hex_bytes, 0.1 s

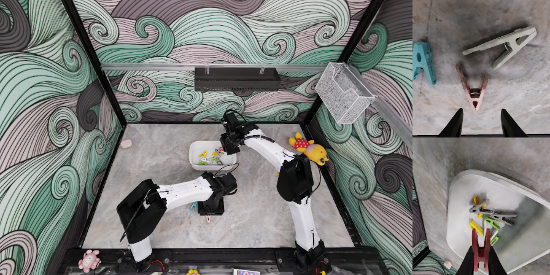R 97 755 580, -22 90 36, 30 42 -86, 16. L 25 822 287, 1 100 -2, 100 -1 2, 44. Camera 872, 1 76 65, 100 -1 0

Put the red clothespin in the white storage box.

7FF800805800800800FFF7FB80180580080080082C
